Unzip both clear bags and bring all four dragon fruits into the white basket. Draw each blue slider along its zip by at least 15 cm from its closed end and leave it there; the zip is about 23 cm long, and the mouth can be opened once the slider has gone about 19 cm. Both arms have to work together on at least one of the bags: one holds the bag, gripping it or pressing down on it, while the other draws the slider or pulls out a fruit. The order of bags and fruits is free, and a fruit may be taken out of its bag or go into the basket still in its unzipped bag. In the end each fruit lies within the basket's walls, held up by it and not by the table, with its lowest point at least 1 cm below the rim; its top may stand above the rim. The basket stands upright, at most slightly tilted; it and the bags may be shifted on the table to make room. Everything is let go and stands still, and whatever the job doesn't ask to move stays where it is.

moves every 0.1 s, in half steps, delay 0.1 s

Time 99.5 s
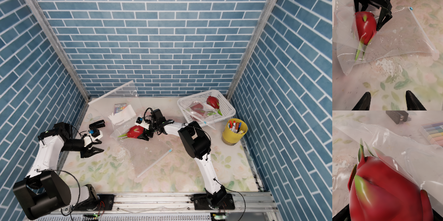C551 R455715380417555509513502599089 L412682338565572526541496409050

R501500498499500502488
R501502498499500502488
R501500498500500500494
R501502498500498500494
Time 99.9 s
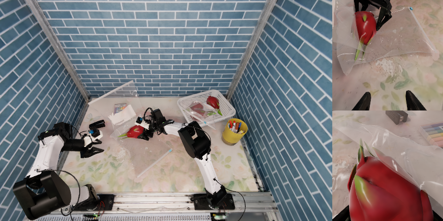C551 R455714380417555510513502599087 L412682338565572526541496409050

R523494486500498500494
R546484474500498500504
R568470462497500501500
R580454455496502498500
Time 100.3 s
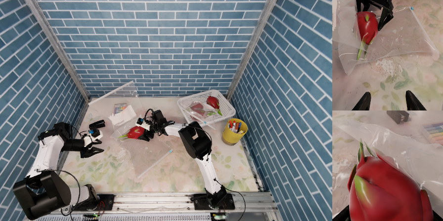C551 R458714377417555509513502599087 L412682338565572526541496409050

R582446459497504501500
R558444470
R562414467504508506500
R571390460503516508500
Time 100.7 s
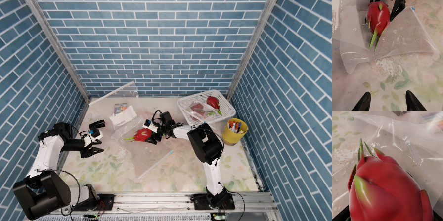C551 R470710372418556512518505598087 L412682338565572526541496409050

R588366457501524509500
R590350466501530509500
R590354477500532506500
R591372475492534503500
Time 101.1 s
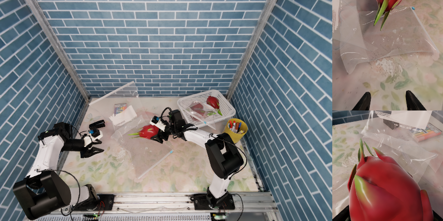C551 R482688367417551524530503595087 L412682338565572526541496409050

R596388478487536501500
R600394479483536499500
R602390491484536497500
R604380500487536499500
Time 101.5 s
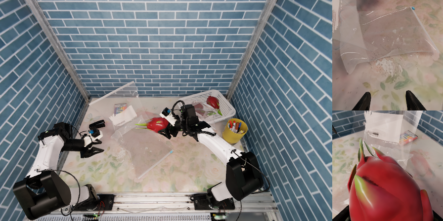C551 R497671365422551536546507588087 L412682338565572526541496409050

R609384509489536500500
R616398514487536499500
R604426520487530499500
R589448520487526499500
